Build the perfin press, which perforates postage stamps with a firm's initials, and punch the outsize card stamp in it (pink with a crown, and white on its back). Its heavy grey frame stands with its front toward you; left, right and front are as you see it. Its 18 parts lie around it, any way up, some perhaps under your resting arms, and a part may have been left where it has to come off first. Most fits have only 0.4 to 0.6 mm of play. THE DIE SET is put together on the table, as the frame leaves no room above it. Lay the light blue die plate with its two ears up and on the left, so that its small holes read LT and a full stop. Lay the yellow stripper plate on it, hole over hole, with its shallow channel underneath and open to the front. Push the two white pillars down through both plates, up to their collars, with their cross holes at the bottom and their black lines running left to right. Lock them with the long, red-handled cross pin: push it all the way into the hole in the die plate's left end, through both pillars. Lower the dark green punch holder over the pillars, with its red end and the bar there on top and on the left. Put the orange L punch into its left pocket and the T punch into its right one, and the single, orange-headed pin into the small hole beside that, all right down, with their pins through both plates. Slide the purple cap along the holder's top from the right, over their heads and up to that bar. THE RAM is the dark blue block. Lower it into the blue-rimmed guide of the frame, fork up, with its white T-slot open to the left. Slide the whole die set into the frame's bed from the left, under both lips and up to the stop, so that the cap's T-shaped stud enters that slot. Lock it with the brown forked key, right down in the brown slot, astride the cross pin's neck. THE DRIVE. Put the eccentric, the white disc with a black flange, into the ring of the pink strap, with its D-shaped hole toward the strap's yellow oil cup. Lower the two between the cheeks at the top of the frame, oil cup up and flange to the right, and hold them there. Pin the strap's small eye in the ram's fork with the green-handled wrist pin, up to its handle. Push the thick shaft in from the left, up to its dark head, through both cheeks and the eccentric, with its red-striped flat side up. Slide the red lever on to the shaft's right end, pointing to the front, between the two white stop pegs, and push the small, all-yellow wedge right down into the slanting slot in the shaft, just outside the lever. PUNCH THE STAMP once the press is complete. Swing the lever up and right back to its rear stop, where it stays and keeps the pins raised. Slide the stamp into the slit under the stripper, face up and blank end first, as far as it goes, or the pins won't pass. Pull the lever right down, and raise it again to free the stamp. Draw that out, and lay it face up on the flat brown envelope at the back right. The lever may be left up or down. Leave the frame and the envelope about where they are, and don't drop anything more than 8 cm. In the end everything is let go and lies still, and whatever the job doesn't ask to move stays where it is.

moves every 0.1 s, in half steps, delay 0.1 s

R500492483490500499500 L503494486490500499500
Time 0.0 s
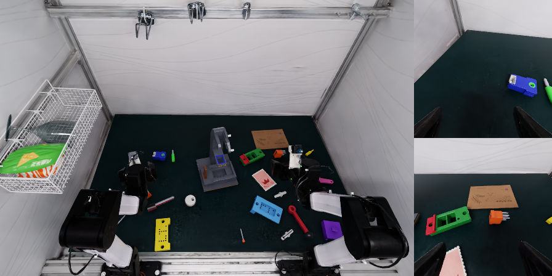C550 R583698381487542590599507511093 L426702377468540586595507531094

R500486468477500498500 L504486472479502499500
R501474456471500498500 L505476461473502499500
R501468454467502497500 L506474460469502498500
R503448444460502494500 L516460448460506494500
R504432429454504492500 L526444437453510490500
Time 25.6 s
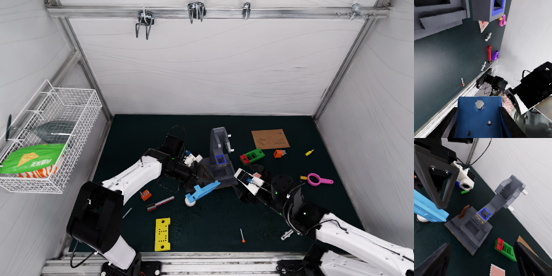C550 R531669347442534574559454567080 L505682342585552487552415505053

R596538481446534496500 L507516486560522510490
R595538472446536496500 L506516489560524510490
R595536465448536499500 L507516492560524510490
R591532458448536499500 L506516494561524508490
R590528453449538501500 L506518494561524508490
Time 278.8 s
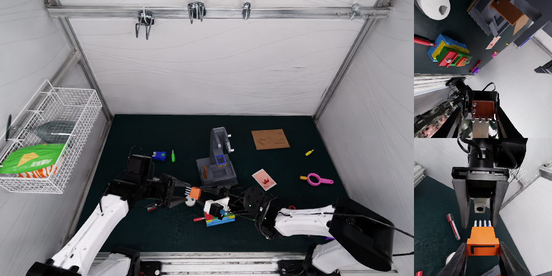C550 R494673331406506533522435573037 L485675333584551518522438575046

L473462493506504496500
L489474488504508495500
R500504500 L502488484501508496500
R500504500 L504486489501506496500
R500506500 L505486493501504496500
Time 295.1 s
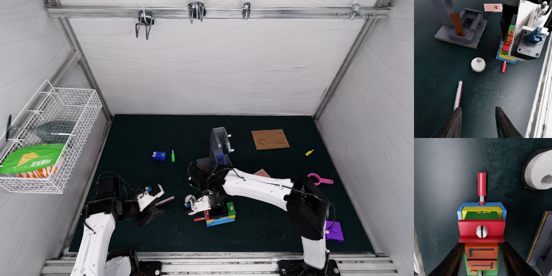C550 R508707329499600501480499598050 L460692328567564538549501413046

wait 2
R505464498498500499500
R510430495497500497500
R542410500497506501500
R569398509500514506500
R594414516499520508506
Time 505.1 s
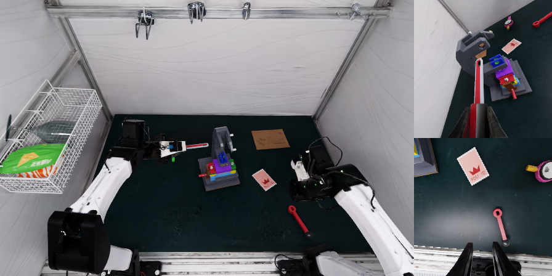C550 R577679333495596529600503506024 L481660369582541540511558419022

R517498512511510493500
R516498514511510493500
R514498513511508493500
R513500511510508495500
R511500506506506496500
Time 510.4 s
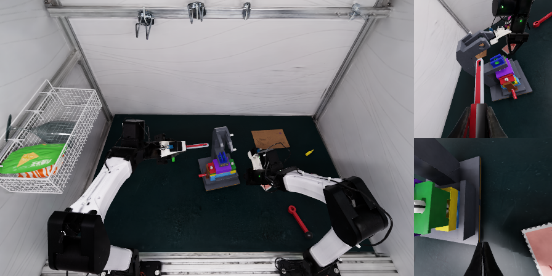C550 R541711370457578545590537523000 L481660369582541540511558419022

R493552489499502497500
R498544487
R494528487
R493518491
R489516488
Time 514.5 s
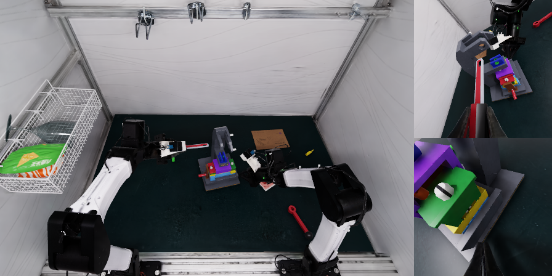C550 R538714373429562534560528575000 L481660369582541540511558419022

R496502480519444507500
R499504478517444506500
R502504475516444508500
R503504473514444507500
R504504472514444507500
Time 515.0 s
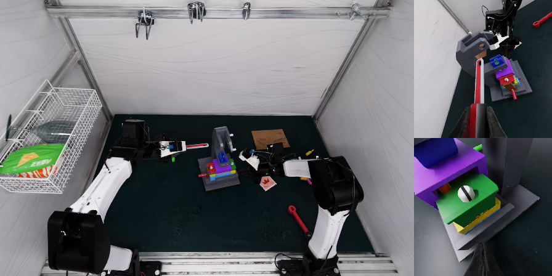C550 R537713375419556519533516593000 L481660369582541540511558419022

R503506467513444507500
R504506463510444508500
R508506460508444507500
R508504458506448508500
R507502456506450508500
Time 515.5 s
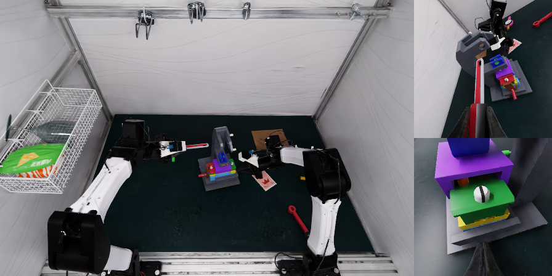C550 R536714378415553500500500600000 L481660369582541540511558419022

R496498450497464508500
R486496449491478507500
R480492448485488505500
R476492453485494505500
R481492457485496505500
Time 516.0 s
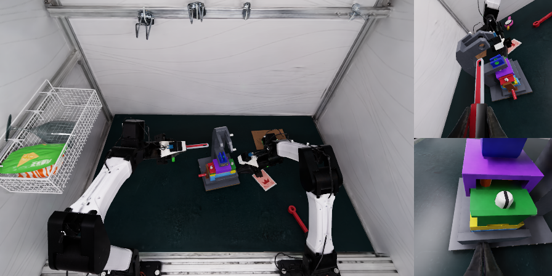C550 R534714376416553489483493598000 L481660369582541540511558419022

R479492457485496505500
R473486457485496505500
R471484456485496505500
R465484456485494505500
R459484454485494505500
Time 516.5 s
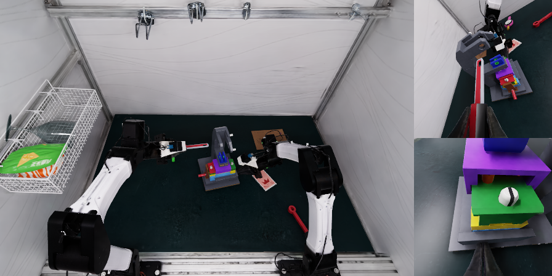C550 R534715376415553490485493599000 L481660369582541540511558419022

R457484453485492505500
R459482454487492506500
R463480455487492506500
R468480457487492506500
R470480458489492507500
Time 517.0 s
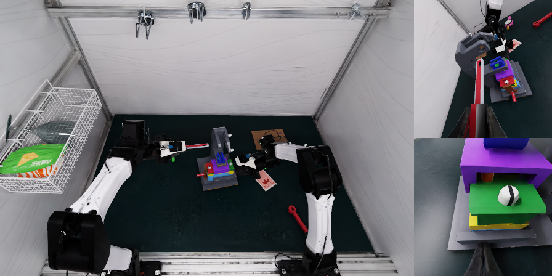C550 R533716375416553490485495599000 L481660369582541540511558419022

R470480458489492507500
R470480458489492507500
R470480458489492507500
R470480458489492507500
R470480458489492507500
R470480458489492507500
R470480458489492507500
R470480458489492507500
R470480458489492507500
R500500500500500500500
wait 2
R499500491
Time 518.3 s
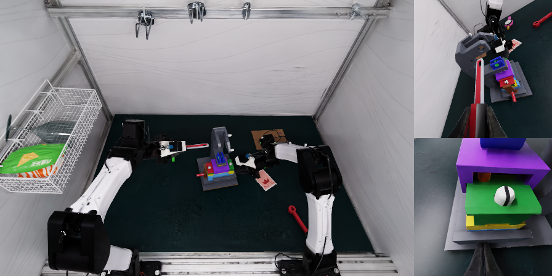C550 R532715376416553492485492599000 L481660369582541540511558419022

R500500487492500499500
R500500487492500499500
R527488488491500497514
R555474489487500493505
R553474493489500494500
R558486497493502485500
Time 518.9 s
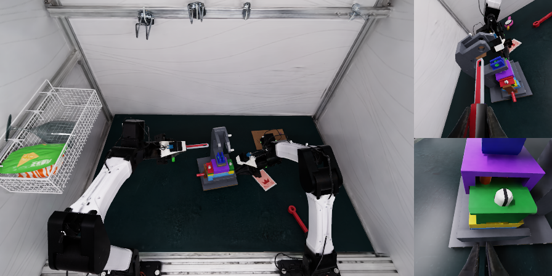C550 R536713377416554490485495599001 L481660369582541540511558419022

R556502492496504475508
R559508495497504467508
R561504500500504464505
R578494506503506456506
R597486508505510451506
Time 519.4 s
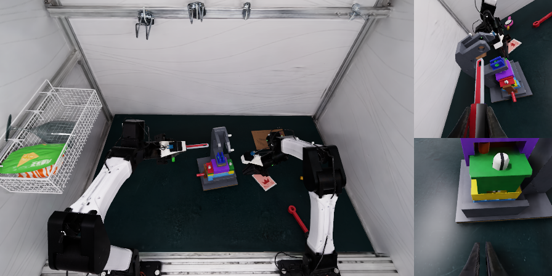C550 R544716376426567489487501599008 L481660369582541540511558419022

R610480507505512444510
R616478502503512442507
R587482499501508456500
R589484493498510457507
R595484489497512454507
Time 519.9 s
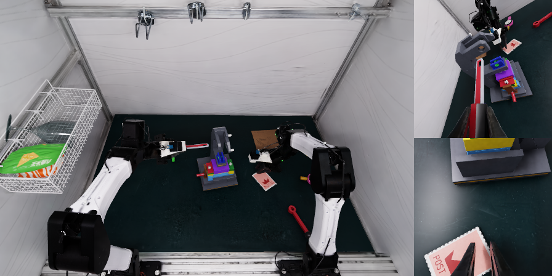C550 R559714378445584494492501600020 L481660369582541540511558419022

R582482489499512461500
R590472491499512460506
R597470489501512456506
R584472489501512462500
R592470486499514460507
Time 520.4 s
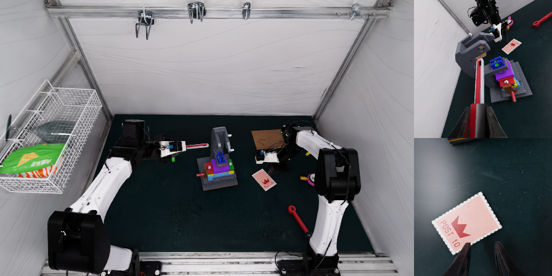C550 R573713377468595496498504600030 L481660369582541540511558419022

R599466484499514455507
R586470485499512461500
R593464484499512460506
R598462481500514458506
R582464482502512465500
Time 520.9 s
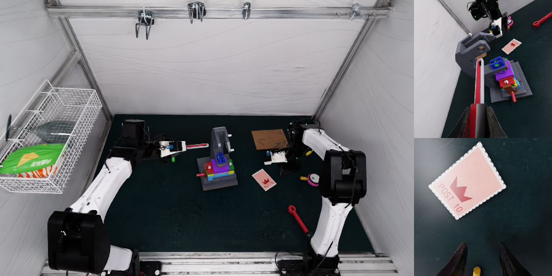C550 R587711376489599496505505600041 L481660369582541540511558419022

R582464482502512465500
R577468480501510466500
R576470478499510468500
R563474478498510474500
R555486477497508478500
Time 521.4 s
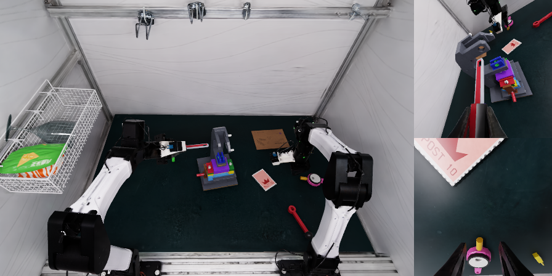C550 R598707375505600497510502599041 L481660369582541540511558419022

R546494478498506480500
R543498479498506482500
R540500482499506485500
R538500488501506485500
R536502487503506486500
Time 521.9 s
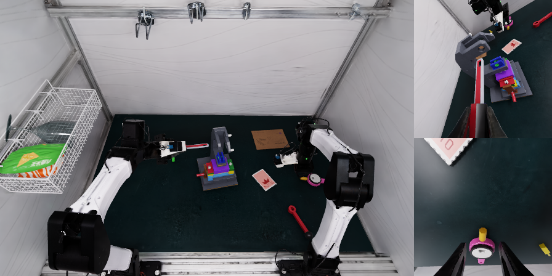C550 R602708373512599495511504599041 L481660369582541540511558419022

R535504485501506485500
R534502487502506488500
R530494492504504489500
R526492492503504491500
R522490493503504492500
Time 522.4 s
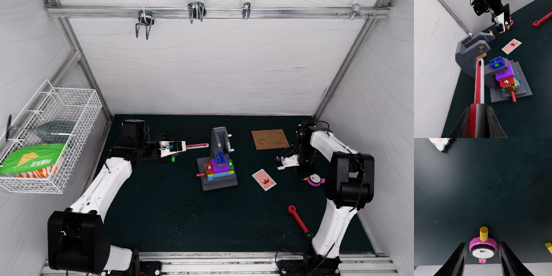C550 R604711372516599495512503599041 L481660369582541540511558419022

R520488490502504494500
R518488490502504494500
R518490490502504494500
R516490491
R510492495
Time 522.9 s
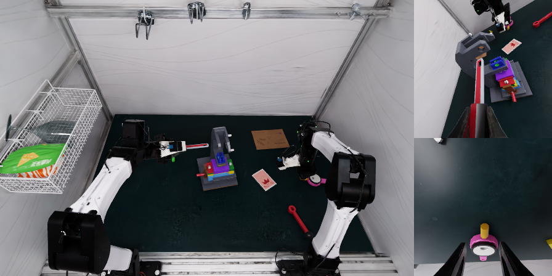C550 R606710371518598495514502599041 L481660369582541540511558419022

R504496499
hold
hold
hold
R504518501
R507532505503500499500
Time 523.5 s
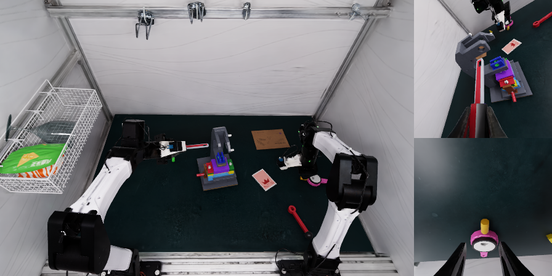C550 R607709371519598496514501599041 L481660369582541540511558419022

R507534505
R506536506
R506532508
R506534506
R506532502
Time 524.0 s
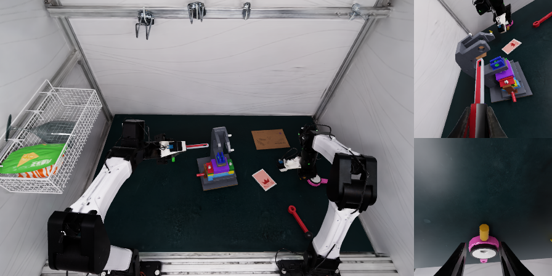C550 R608713371519598498515499599041 L481660369582541540511558419022

R504534501
R503536499
R503538497493496502500
R505540498493496502500
R503538497493496502500
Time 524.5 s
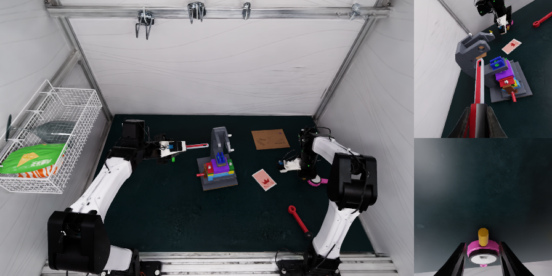C550 R609716372520598499516498599041 L481660369582541540511558419022

R501532496493496502500
R499526496493496502500
R499524497493496502500
R499524497493496502500
R499524496493496502500
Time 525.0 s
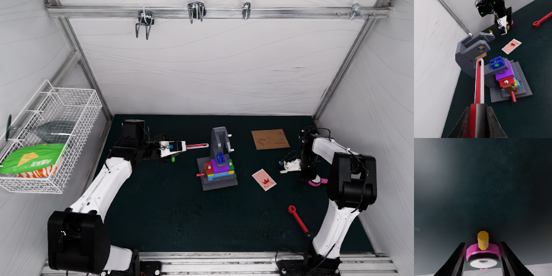C550 R609717371520598499516498599041 L481660369582541540511558419022

R499520497494498500500
R501510498
hold
hold
hold
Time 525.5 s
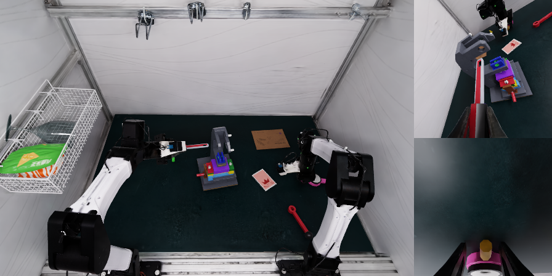C550 R609720371519598496515501599041 L481660369582541540511558419022

R498498506504498501500
R497498509505498504500
R497498508
R499498504
hold
R497498501
R496498501
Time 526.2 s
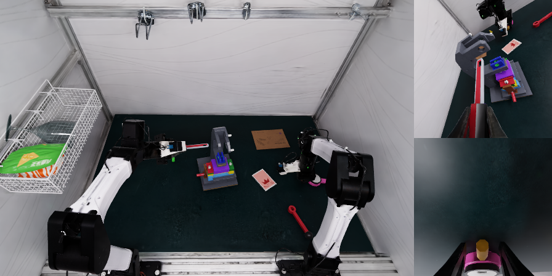C550 R609720372519598498514500599041 L481660369582541540511558419022

R496498501
R498498499
R498498499
hold
hold
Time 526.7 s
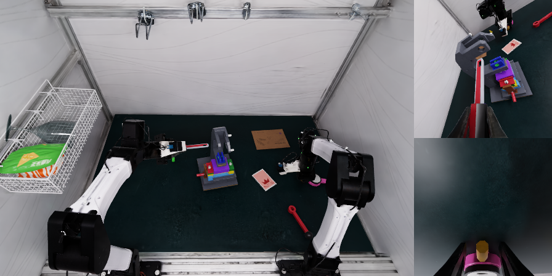C550 R609720372518598498514500599041 L481660369582541540511558419022

hold
R500496500
R500496500
R499496502501500498460
R499496502501500498460
R499496502503500499480
R501496503503500499487
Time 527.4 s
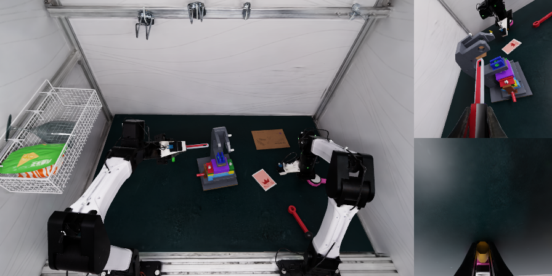C550 R609720372518598498514500599013 L481660369582541540511558419022

R501496503501502498487
R501496503500500500487
R501496503
R502496501
R499474502
R499452502
R501452503
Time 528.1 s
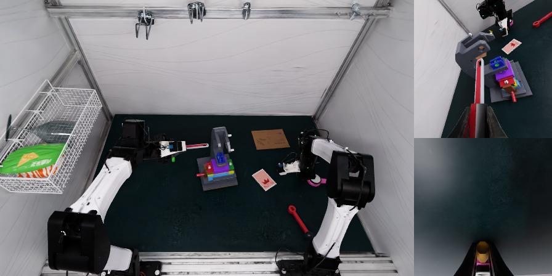C550 R609720371518598497514500599014 L481660369582541540511558419022

R501464503
R501482498
R499496496
R501496498
hold
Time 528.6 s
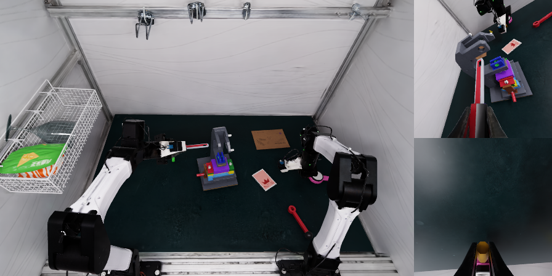C550 R609715372518598498514500599014 L481660369582541540511558419022

hold
hold
hold
hold
hold
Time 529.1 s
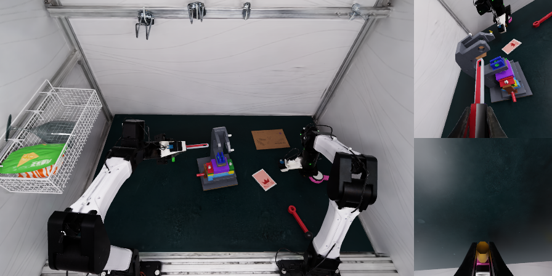C550 R609714372518598498514500599014 L481660369582541540511558419022

R495498471496504501490
R491492440492510504490
R486488413487512506490
R488486419487512506490
R485482421488514509490
R483484416490514511490
R478480399488516515490
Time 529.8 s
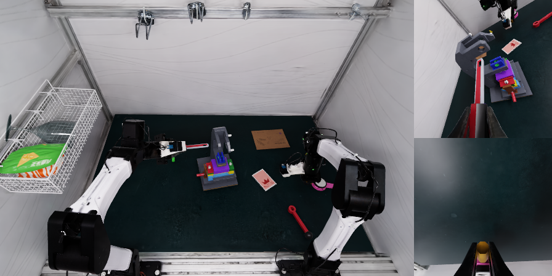C550 R607710359515599492519505598014 L481660369582541540511558419022

R481484421490512511490
R477480426493514514490
R469480424494514517490
R465474407493518521490
R471478426493514519490
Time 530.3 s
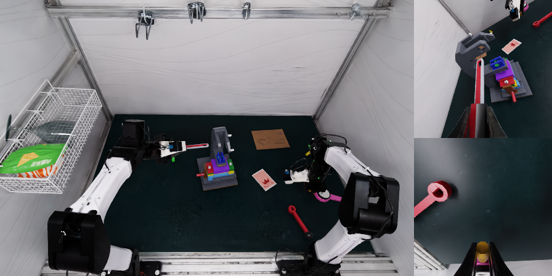C550 R603704345506599490526508596014 L481660369582541540511558419022

R457466423499518527490
R441456414503520535490
R425442410508522543490
R415430422515522548490
R410434443516520552490
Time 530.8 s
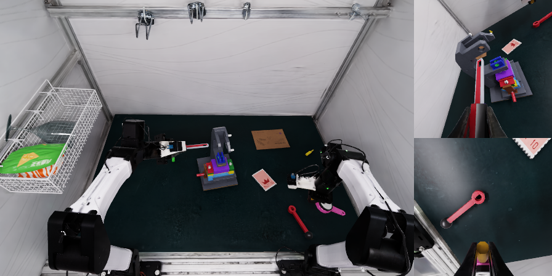C550 R595691333489599502534502594014 L481660369582541540511558419022

R407440457513518553490
R406438473512514555490
R405432488514510556490
R403420504516508558490
R400410518517506559490
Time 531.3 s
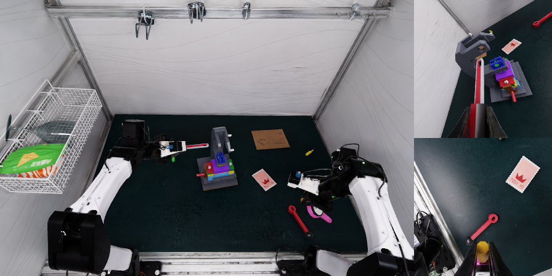C550 R581678328463592516541501591014 L481660369582541540511558419022

R398406526514502562490
R398404532512498563490
R398402538507494564490
R397402547504490563490
R397404553500486561490
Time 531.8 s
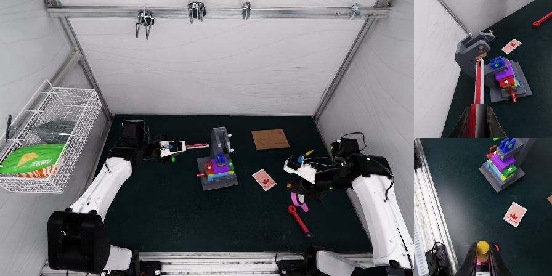C550 R566662333439576522538504592014 L481660369582541540511558419022

R395406557498482561490
R395408563496478560490
R392410566497474558490
R399422564499474552490
R406432558500474549490
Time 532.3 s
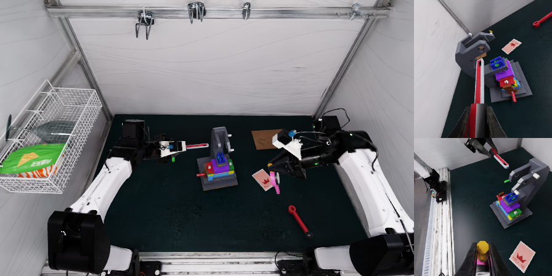C550 R548648344417555510522516596013 L481660369582541540511558419022

R419440550500476542490
R421448551501476539490
R420452553504474537490
R421460549505474535490
R423464551507474534490
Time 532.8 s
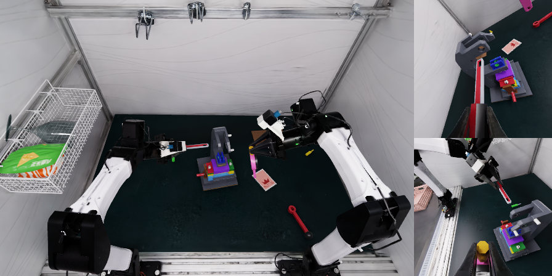C550 R532639355407538496503519598014 L481660369582541540511558419022

R430470550510476531490
R437472546511478529490
R450478535510480525490
R460482530511482523490
R465484526512484521490
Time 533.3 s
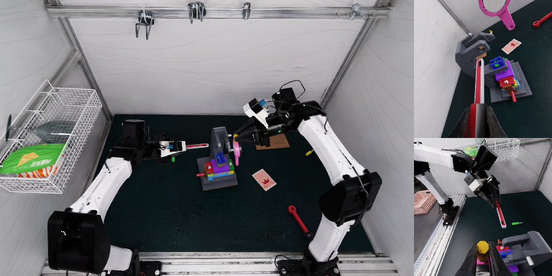C550 R522637363405529488492514599014 L481660369582541540511558419022

R469490521512486521490
R473492518510488518490
R475492517510488518490
R476494519509488516490
R476494519509488516490
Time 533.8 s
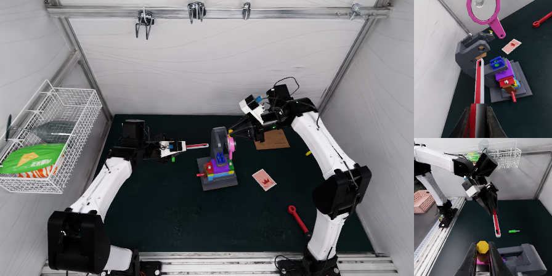C550 R518635367404524485486507599014 L481660369582541540511558419022

R475496517509488516490
R478496515510490514490
R483496513510492514490
R487496508506492513490
R488496504504492512490
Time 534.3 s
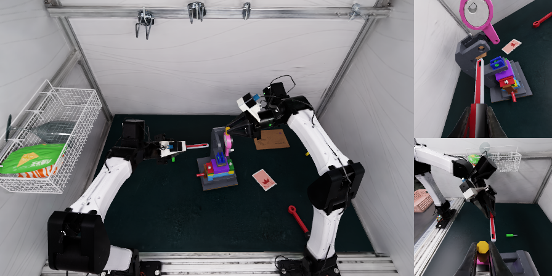C550 R516635369404522484484504599014 L481660369582541540511558419022

R489498502503492510490
R488498504503492510490
R490500503501494509490
R494500500500496506490
hold
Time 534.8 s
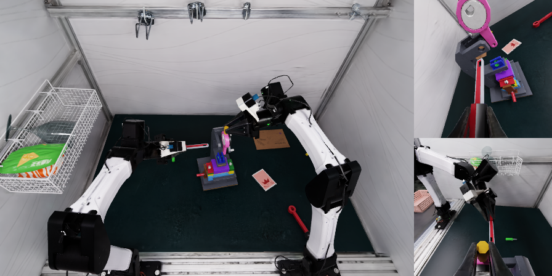C550 R515635370404519481481501598014 L481660369582541540511558419022

hold
R501504498
R502504501
R503502499
hold
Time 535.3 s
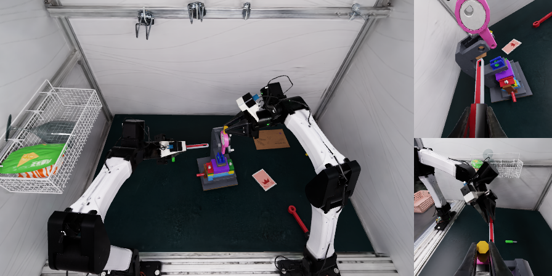C550 R515635370403517481480501598014 L481660369582541540511558419022

hold
R501502509
R500504517499504497490
R500502517
R500504523
R499504527
R498506529
